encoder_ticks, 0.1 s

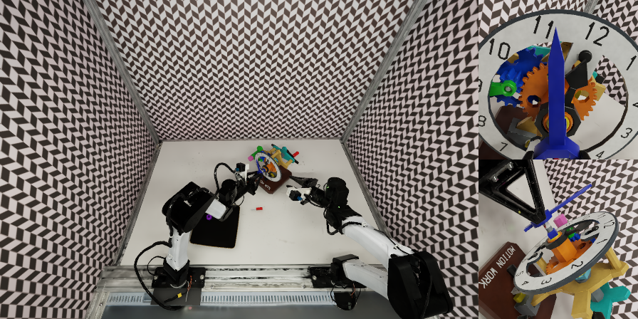R joints 10 64 25 23 -35 -67, 315 -147 187, 68 70 -24, 52 -23 82, 37. L joints -36 114 42 73 11 -22, 385 -17 144, 68 -74 1, -69 -62 37, 27. Camera -120 56 881, 63 1 -78, 0 -100 -2
2165,2773,2337,2306,1650,1281,37,1635,3341,2529,2875,2173,1803,27

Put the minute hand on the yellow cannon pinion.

2165,2773,2337,2306,1650,1281,37,1631,3342,2533,2870,2168,1802,0
